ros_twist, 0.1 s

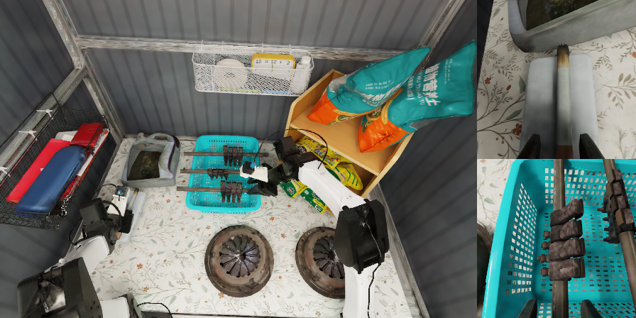R 410 -12 143, 1 72 -69, 100 4 6, 35. L 323 430 69, 73 15 -67, -3 -97 -24, 32. Camera -47 17 871, 62 2 -78, 6 -100 2

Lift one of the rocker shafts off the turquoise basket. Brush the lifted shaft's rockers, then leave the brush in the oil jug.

right_twist: {linear: {x: 0.004, y: 0.005, z: -0.043}, angular: {x: 0.00, y: 0.00, z: 0.00}}
right_gripper: {position: 0.034}
left_twist: {linear: {x: 0.005, y: 0.001, z: -0.020}, angular: {x: -0.07, y: 0.02, z: -0.01}}
left_gripper: {position: 0.031}
